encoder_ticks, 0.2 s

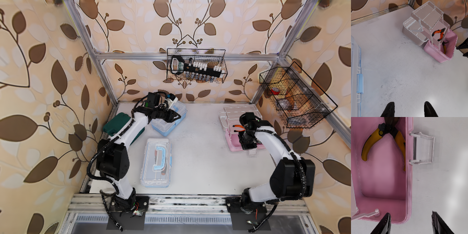R joints 0 86 67 -62 12 84, 288 -337 122, 15 -20 -97, -99 -11 -13, 44. L joints -19 100 88 -32 40 5, 406 57 242, 32 -78 -54, -73 -56 38, 30. Camera -130 60 882, 64 1 -77, 1 -100 0
2053,3022,2812,1338,2182,3004,44,1837,3183,3046,1680,2504,2103,30

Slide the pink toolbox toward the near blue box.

2055,3035,2826,1324,2211,3014,44,1837,3183,3046,1680,2504,2103,30
